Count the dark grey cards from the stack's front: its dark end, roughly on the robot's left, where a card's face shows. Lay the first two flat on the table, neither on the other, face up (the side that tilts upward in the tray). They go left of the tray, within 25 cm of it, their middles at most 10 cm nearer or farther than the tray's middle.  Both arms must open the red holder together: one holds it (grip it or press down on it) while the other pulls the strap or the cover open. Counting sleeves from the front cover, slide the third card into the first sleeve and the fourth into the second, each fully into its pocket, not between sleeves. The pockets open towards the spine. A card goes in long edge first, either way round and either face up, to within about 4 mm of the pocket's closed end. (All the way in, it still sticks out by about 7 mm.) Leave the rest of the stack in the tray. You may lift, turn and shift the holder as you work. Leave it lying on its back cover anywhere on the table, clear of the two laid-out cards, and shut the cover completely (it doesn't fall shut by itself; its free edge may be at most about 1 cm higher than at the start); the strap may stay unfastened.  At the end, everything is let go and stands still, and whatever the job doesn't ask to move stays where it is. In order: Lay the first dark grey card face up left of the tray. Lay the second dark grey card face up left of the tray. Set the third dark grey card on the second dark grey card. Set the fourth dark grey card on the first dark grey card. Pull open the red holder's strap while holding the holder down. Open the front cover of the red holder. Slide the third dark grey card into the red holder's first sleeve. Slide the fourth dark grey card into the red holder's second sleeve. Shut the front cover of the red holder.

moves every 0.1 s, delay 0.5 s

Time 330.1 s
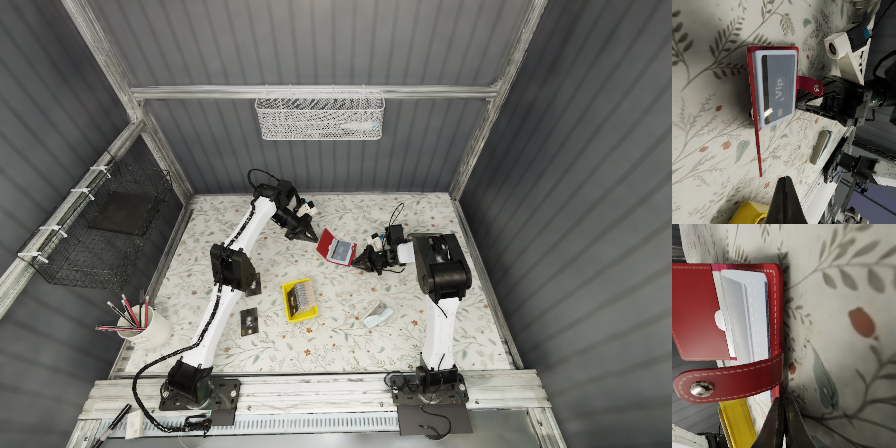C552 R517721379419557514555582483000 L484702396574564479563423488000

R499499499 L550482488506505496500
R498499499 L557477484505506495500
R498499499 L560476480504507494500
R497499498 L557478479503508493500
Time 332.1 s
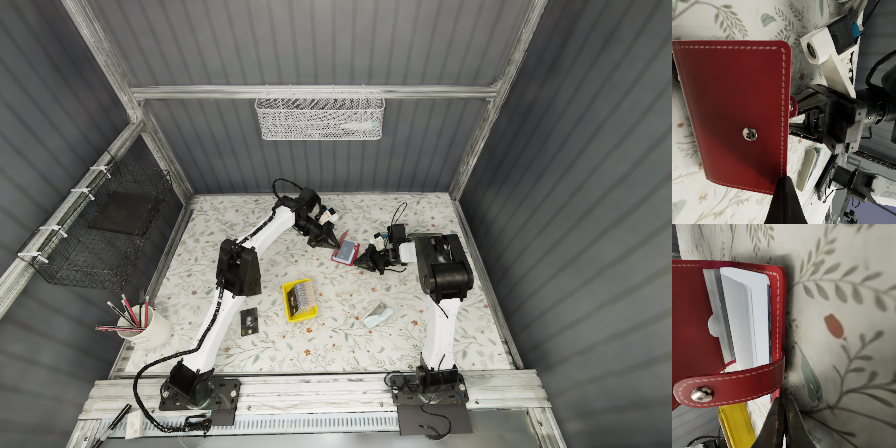C552 R519721379421559516556581482000 L504704391578560480558420487000

R495499498 L498502498
R495499498 L501492499
R495499498 L503487502502501497500
R495499498 L503487502502501497500
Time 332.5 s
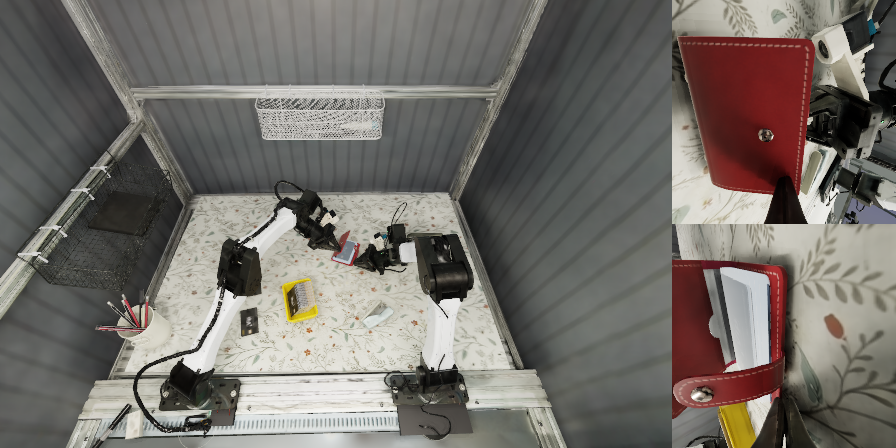C552 R519721379421559516556581482000 L503709391575563480561422488000

R495499498 L503487502502501497500
R495499498 L503490500
R495499498 L502492499
R495499498 L502493499
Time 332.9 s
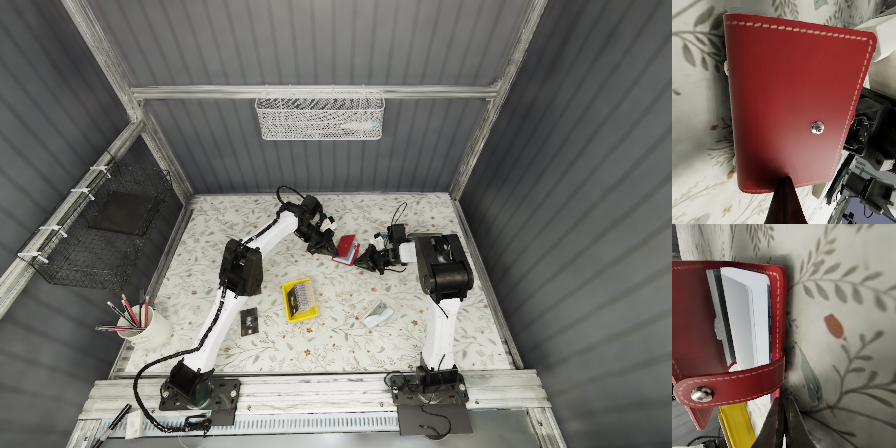C552 R519721379421559516556581482000 L502714390573565479565425491000

R495499498 L501494499
R495499498 L501496499
R495499498 L501496499
R495499498 L501497500
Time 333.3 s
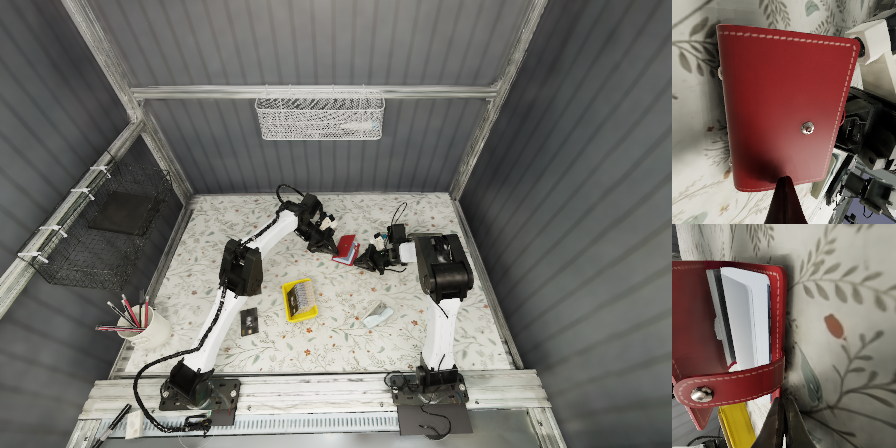C552 R519721379421559516556581482000 L502713391573565480565424490000

R495499498 L500497500
R495499498 L500497501
R495499498 L500498500
R495499498 L500498500
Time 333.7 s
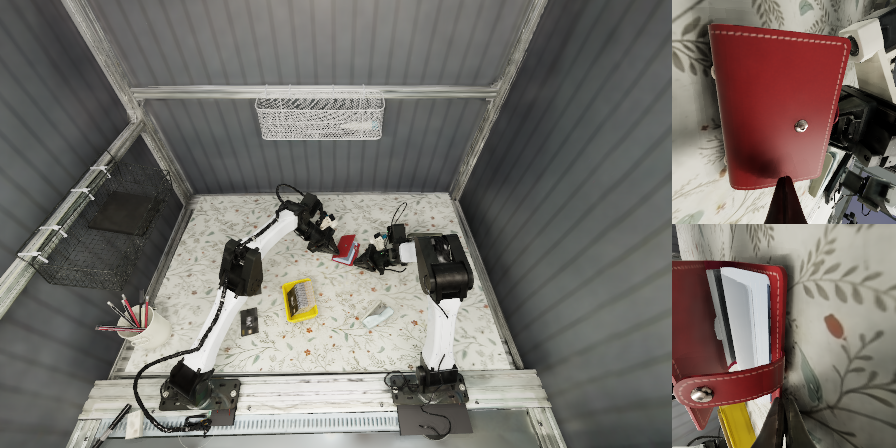C552 R519721379421559516556581482000 L503712391574564479564424489000

R495499498
R495499498
R495499498
R495499498500498502500
R495499498
R495499498
R495499498
R495499498
R495499498
R495499498
R496499498
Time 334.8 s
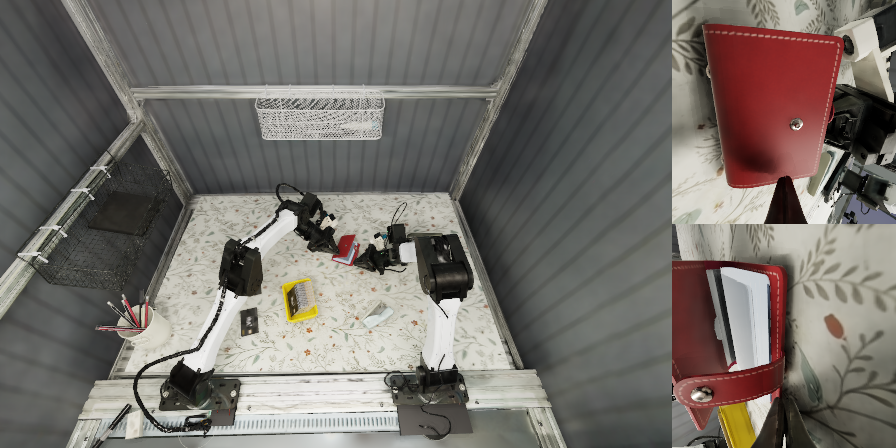C552 R519721379421559516556581482000 L503711391574564479563423489000

R496499498
R497500498
R497500498
R498500498 L504504500500501500500
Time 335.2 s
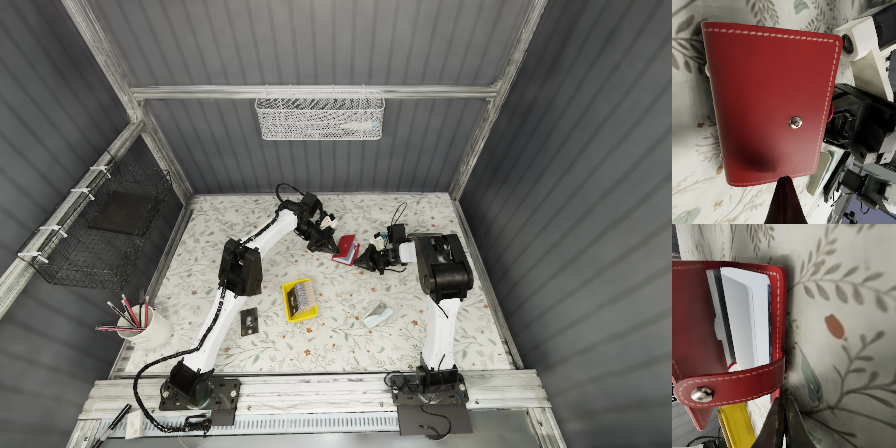C552 R519721379421559516556581482000 L503711390574564479563423489000

R498500498 L509507499500503500500
R498500498 L512510499500504500500
R499500498 L512520497498505501500
R499500498 L511535490494504504500
R499500498 L508542485491503505500
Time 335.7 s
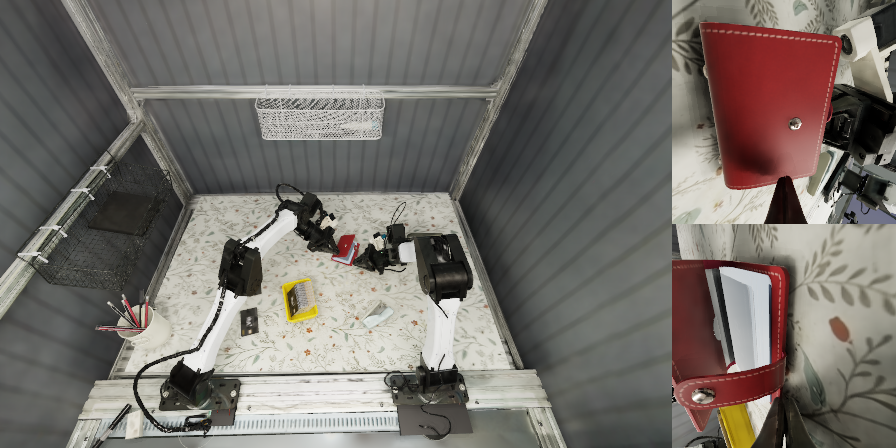C552 R518721380421559516556581482000 L503711391574564479563423489000

R499500498 L504537485491502505500
R499500498 L504530489493501504500
R499500498 L504530492494501503500
R499500498 L503530493494501503500
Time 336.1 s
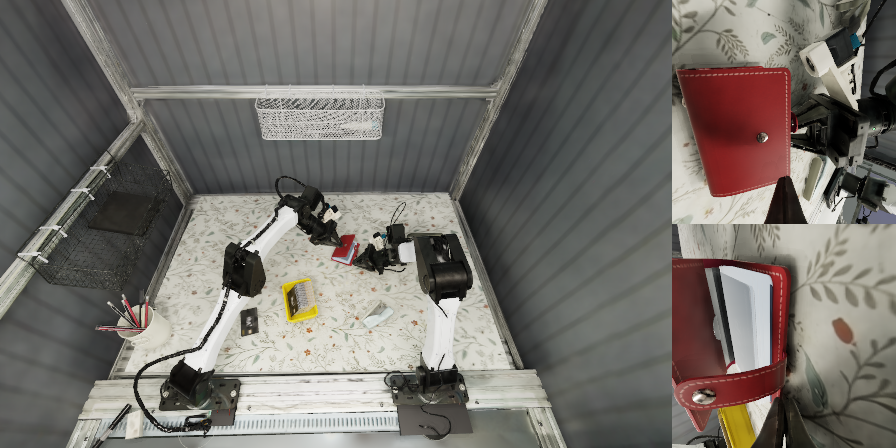C552 R518721380420558516556581483000 L506705394576562483560422481000

R500500498 L504532493494500503500
L504532492494500503500
L503529492494500503500
L503526493495500503500
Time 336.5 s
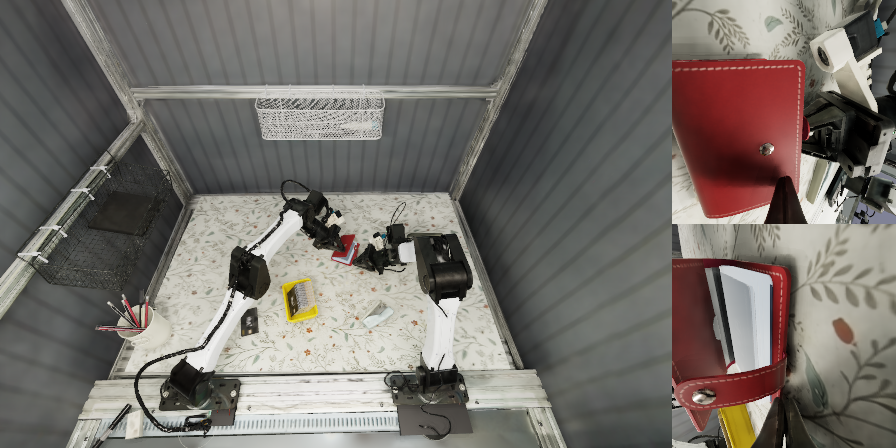C552 R518721380420558516556581483000 L508710392575563480560422482000

L504517496497500502500
L503515497
L503515497497500502500
L502517496496500502500
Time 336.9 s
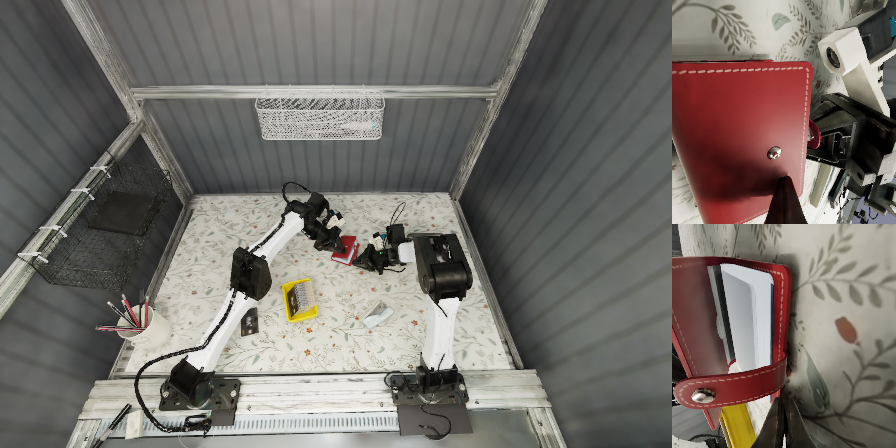C552 R518721380420558515556581483000 L508713392574563478561423483000

L501519494496500503500
L499518493495500503500
L498511495497500502500
L498505498
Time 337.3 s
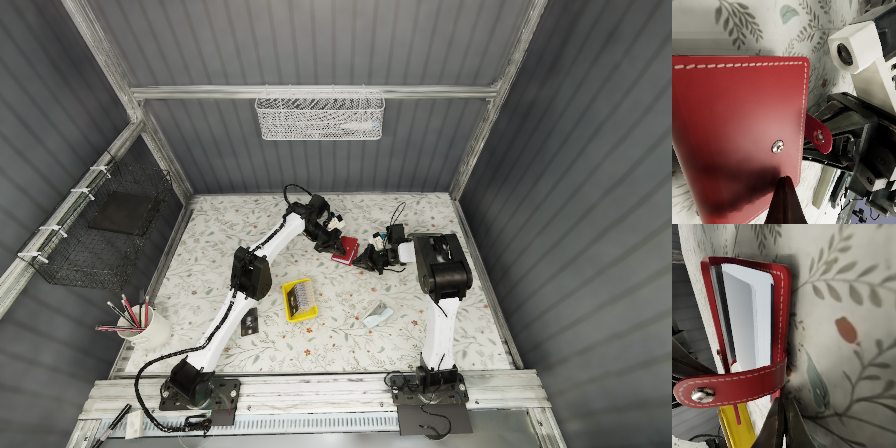C552 R518721380420558515556581483000 L509714392574563478561423483000

L498502500
L498502500
L498502500
L498502500
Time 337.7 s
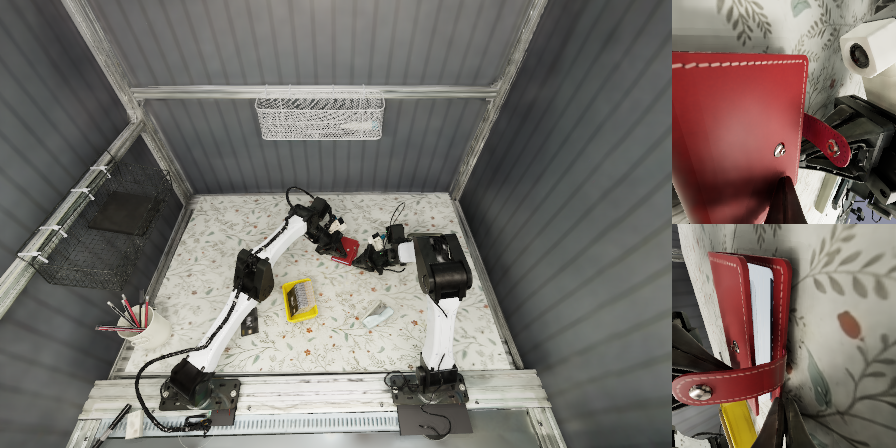C552 R517721379420558514555581482000 L510718391574564476562423485000

L498502500
L498502500
L498502500
L498502500
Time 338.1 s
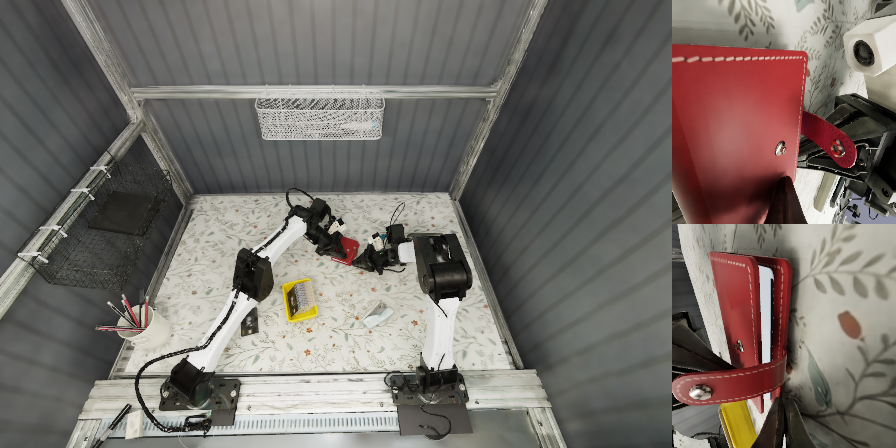C552 R517721379420558514555581483000 L510718390574562475561422486000

L499502500
L499502500
hold
hold
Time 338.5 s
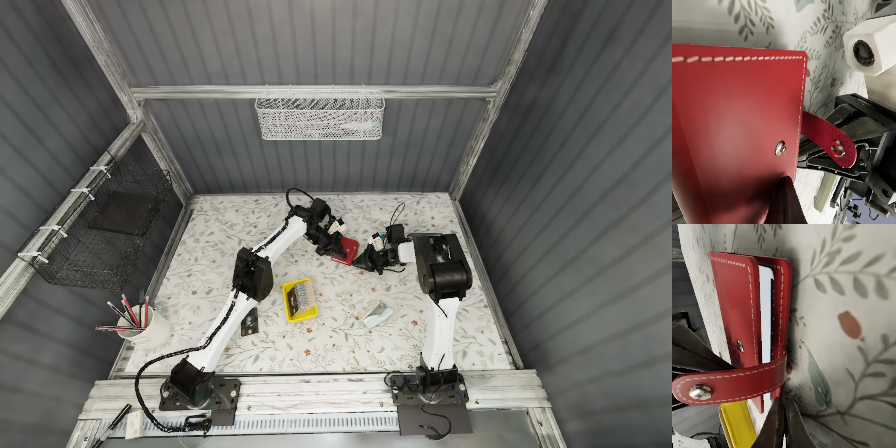C552 R517721379420558514555581483000 L510718390574562476561422486000

hold
hold
L499502500
L499502500
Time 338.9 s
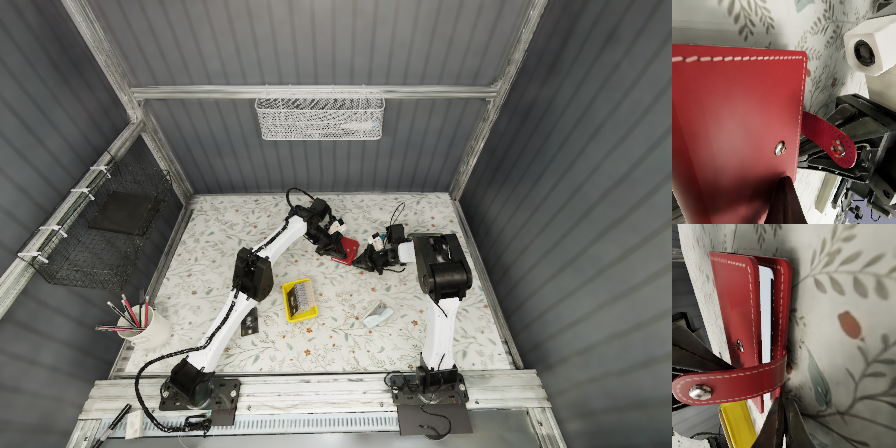C552 R517721379420558514555581483000 L510718390574563476561422485000

L499502500
L499498500
L499494500
R504498499 L498488501
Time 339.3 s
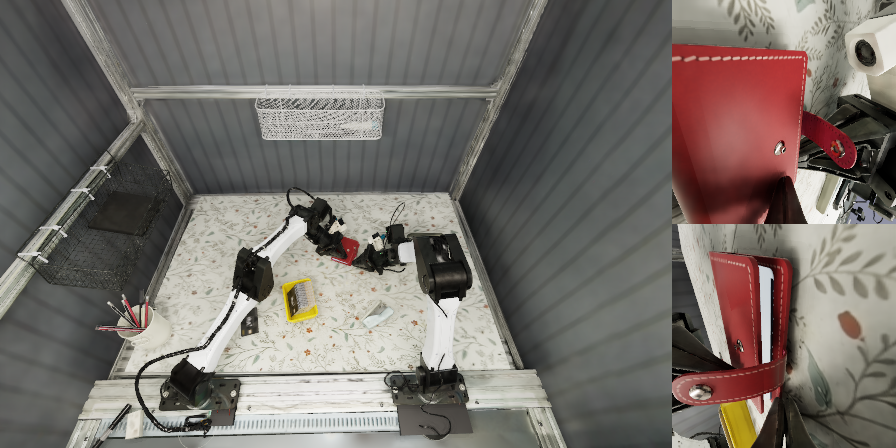C552 R517721379420558514555581483000 L510718390573564477562423484000

R508496498 L498484502
R508496497 L499483503
R510494496 L500480504500500496500
R511493497 L501479505501501495500
R511492498 L502479506501501495500
R511491499 L502477507502501494500
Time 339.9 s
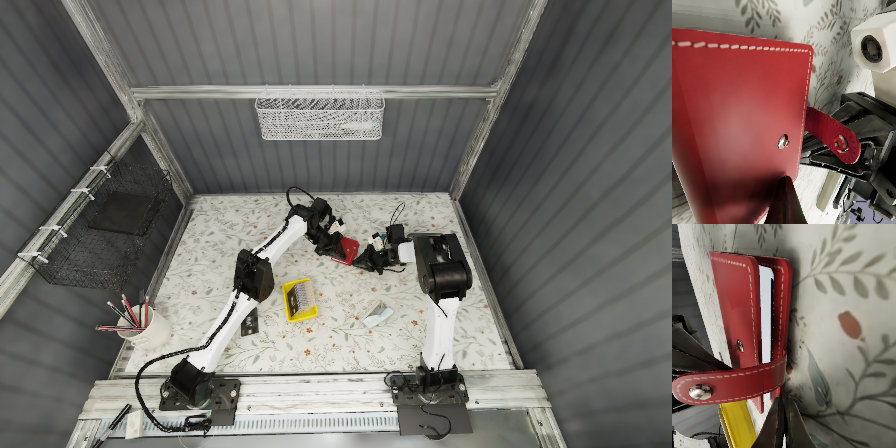C552 R517721379420558514556581483000 L509718390571566476565425486000

R511489500 L501474509502501494500
R511488501 L501472509504500493500
R508488503 L501472509505500492500
R505488504503500500500 L503472510505500492500
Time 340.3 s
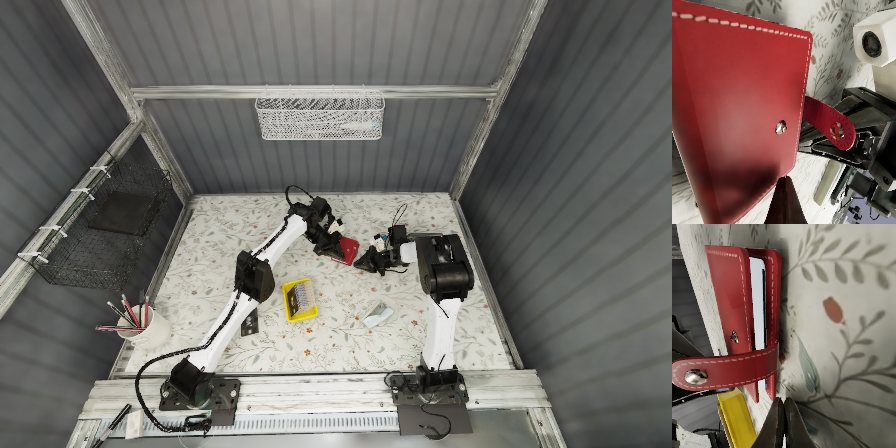C552 R519721378420558513556581482000 L508717388570567475566426487000

R503488505504500501500 L504472510506500492500
R503488506504500501500 L505472510506500492500
R502488506504500501500 L505472510506500492500
R502488506504500501500 L505471510506500491500
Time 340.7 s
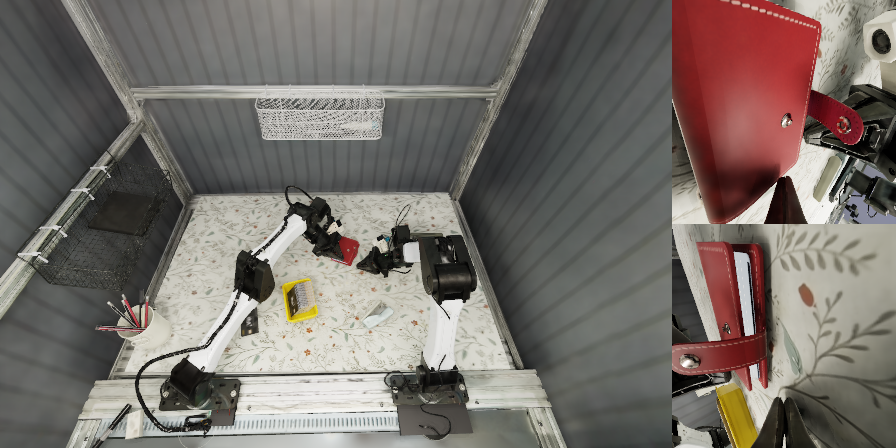C552 R522721376420559512556580480000 L507717388569568474567427489000

R502488507504500501500 L505473509506500492500
R500489507504500502500 L505475507505501492500
R499489508505500502500 L506478504504501494500
R497489508505499502500 L505482502503501495500
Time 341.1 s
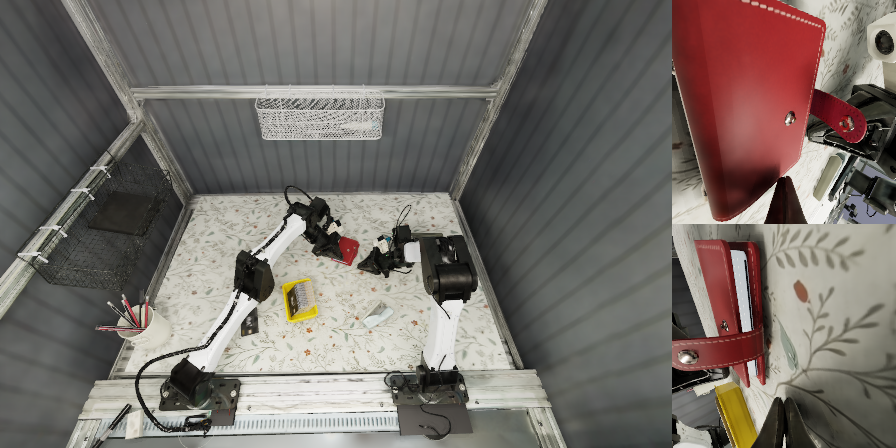C552 R522721376420559512557580480000 L506717388569568474568427489000

R497491507504499502500 L504490501502501497500
R497493506504499502500 L502498500
R497494505503499502500 L500503499
R498495504 L500505499
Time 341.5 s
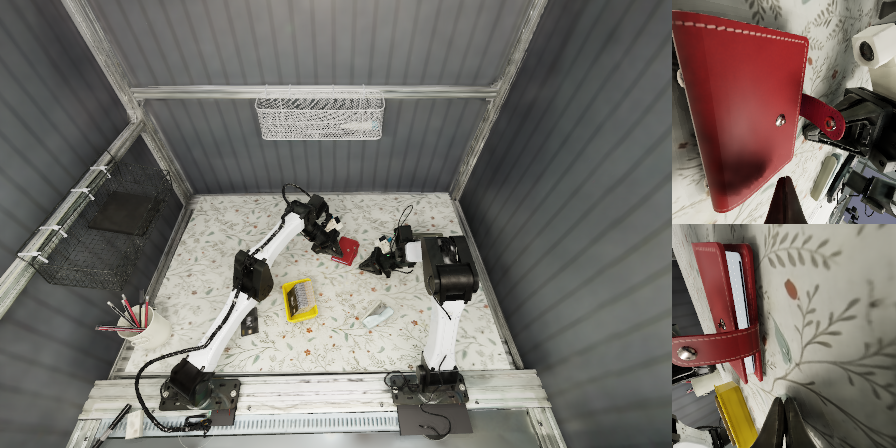C552 R524720375421560512557579479000 L506714390571566476565425488000

R498496503 L500505499
R498497501 L500505499
L500505499
L500504499
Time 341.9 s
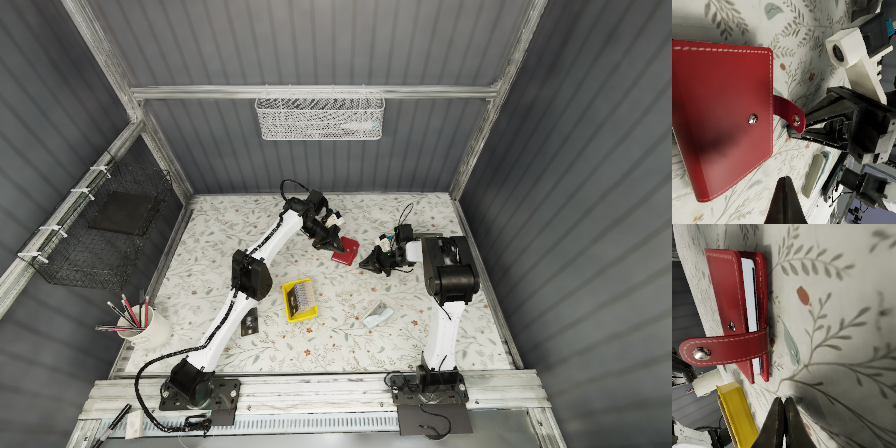C552 R524719376421560513557580481000 L507709391574563477562423485000

L500504499
L499504499
L499504499
R508491496498501495520 L485501500498500501520
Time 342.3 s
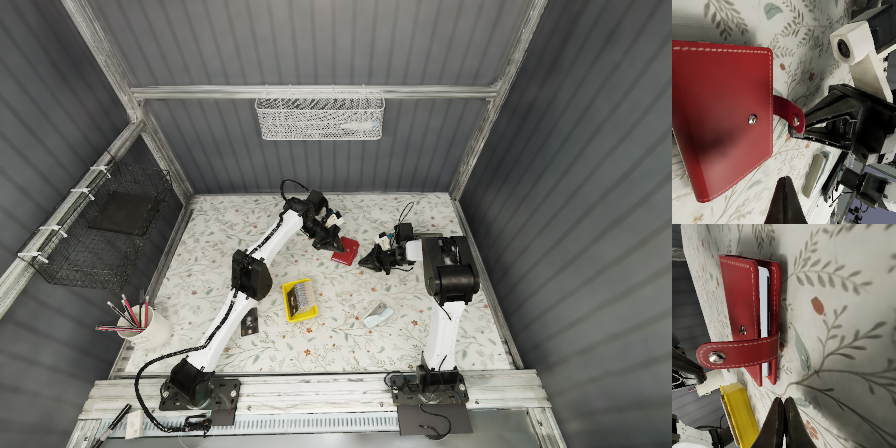C552 R523718378420558514556581483000 L508709391574563477562423485000

R515481493497501490520 L470498501498501500520
R516481494497501490513 L470497500497500500513
R520482494496501487521 L465489501498500499521
R522490490493502486521 L470479504502501497521
R522494486491502486511 L476475505505502496511
R518498487493502489500 L482483500502502497500
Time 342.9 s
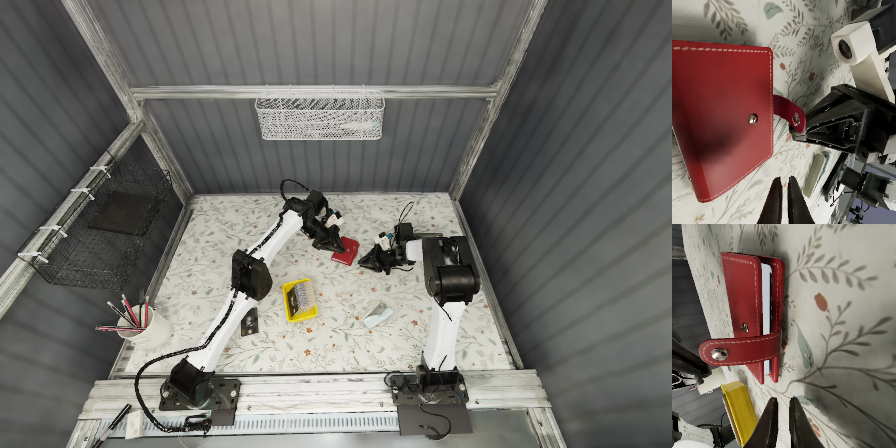C552 R523716377420558513556581483013 L507710390574564477562423485013

R517498488494501489520 L483488497500502498520
R515500489494501490520 L485489496499502498520
R515498492494501490511 L485489496498501499511
R515497493495502491500 L485489496
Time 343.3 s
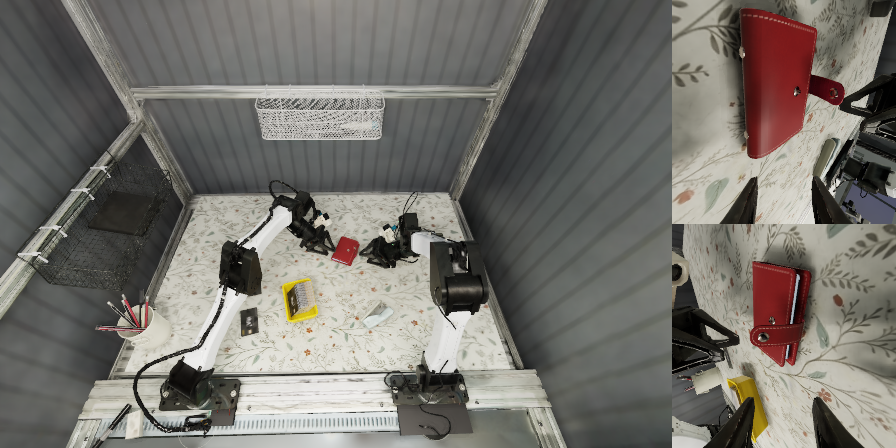C552 R528707377426565514563576483040 L495709392573564475562423487039

R514498493495502492500 L486489496
R513499492495502492500 L488488496
R512500493496501492500 L488488496
R512499494496501492500 L488488496
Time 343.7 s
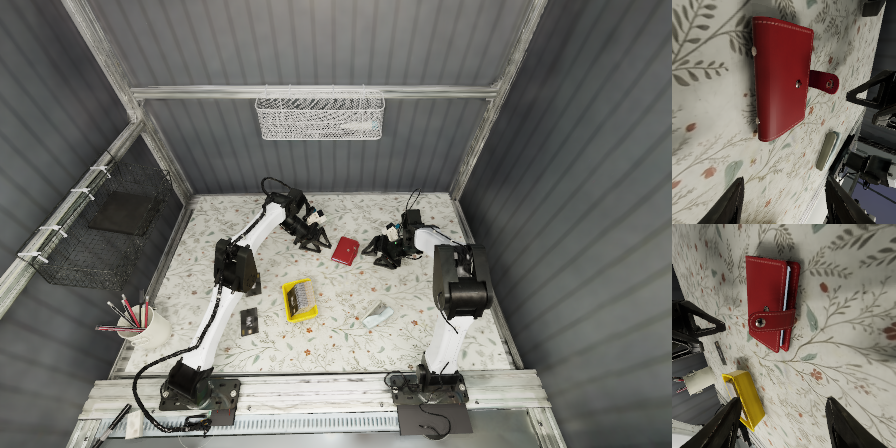C552 R530704375429570512567572482060 L491708392574563475561422485059

R511500495497501493500 L490489496
R510501495497502494500 L493490496
R509503496497502495500 L496490496
R508504496497502496500 L497490496
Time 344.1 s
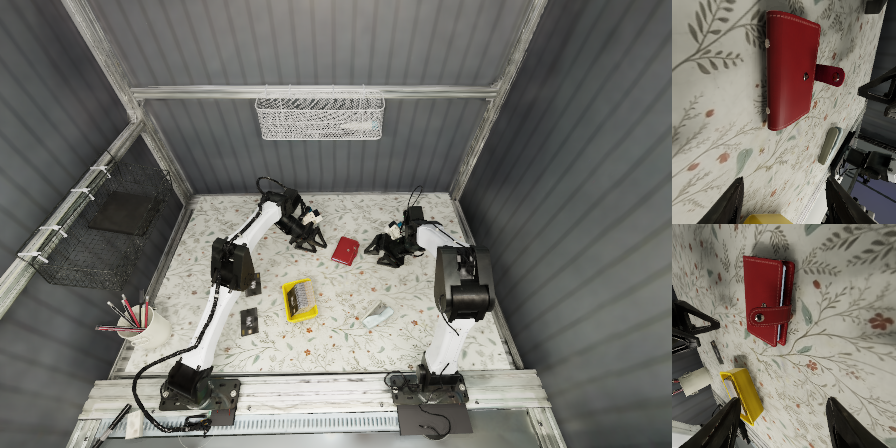C552 R532702374432573511570568481060 L487708392573563475562423486059

R507505496497502496500 L497490496
R507505497497502496500 L498491497
R506504497497501496500 L498494498
R504503498498501498500 L499498499
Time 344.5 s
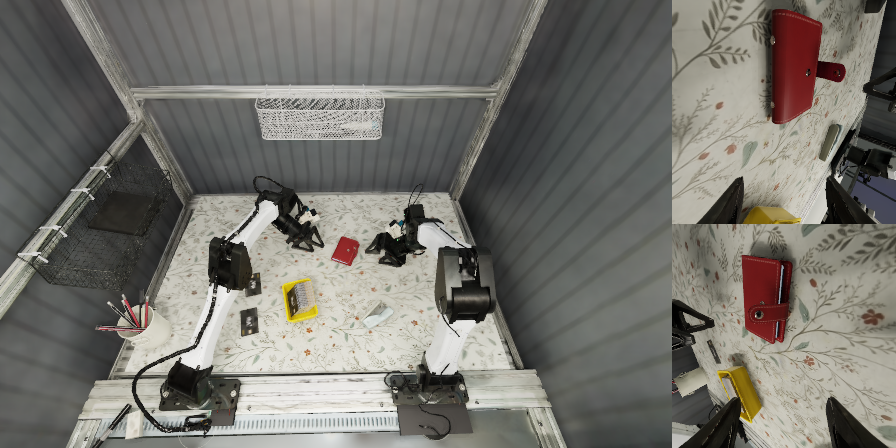C552 R533701374434575510572566481060 L485707392573563475562422486059

R502501499 L499502499
L500503499
L500503500
hold
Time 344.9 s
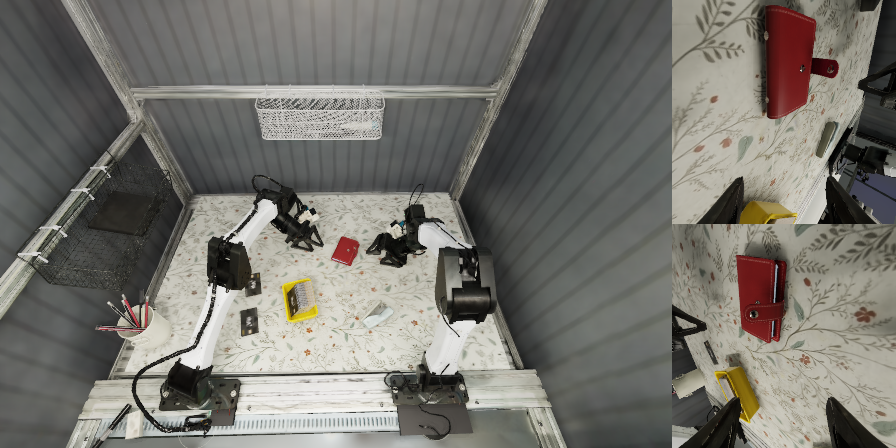C552 R534701373436576510574564479060 L485705392574562474561422486059

hold
hold
hold
hold
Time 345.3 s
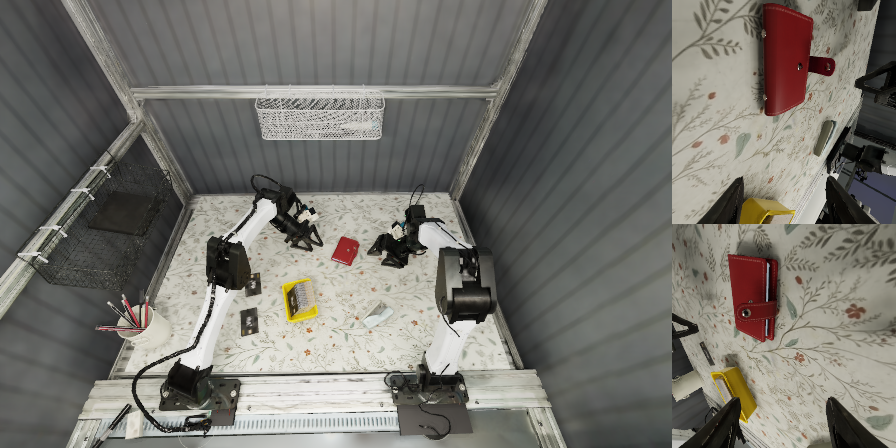C552 R535701373437577509574563478060 L484704391574562474561422487059

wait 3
L500502500
L500503500
L500503499
L500503499
L500503499
L500503499
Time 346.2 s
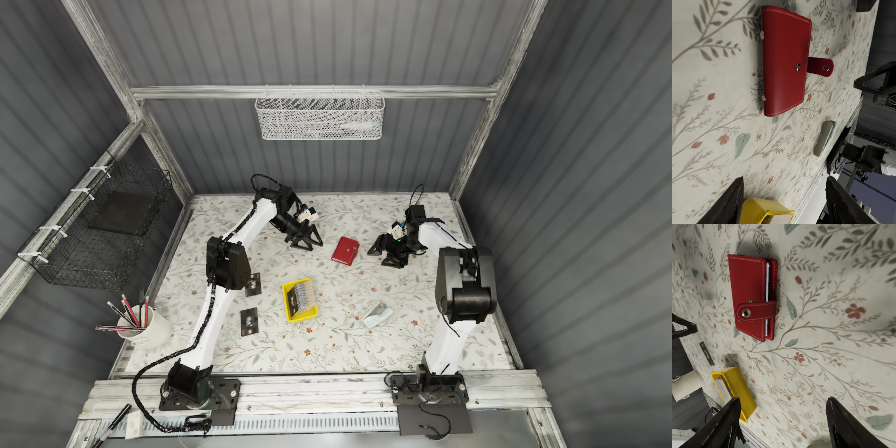C552 R535701373437577509574563478060 L484704392574562474561422486059

L500503499
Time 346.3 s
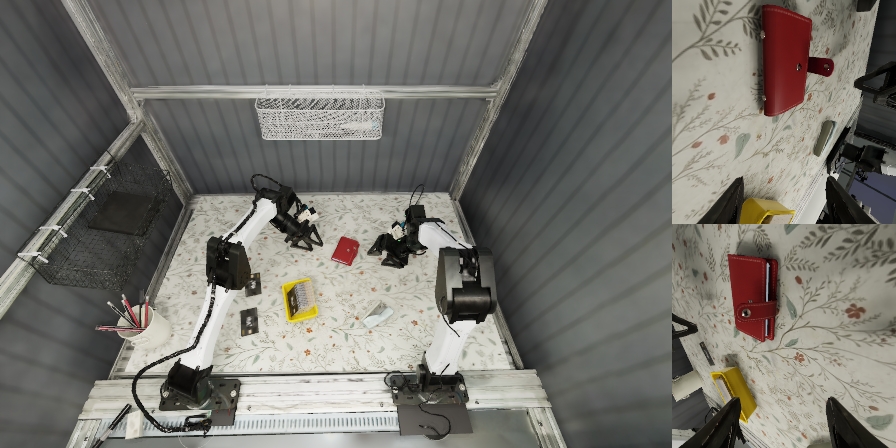C552 R535701373437577509574563478060 L484704391574562474561422486059

done
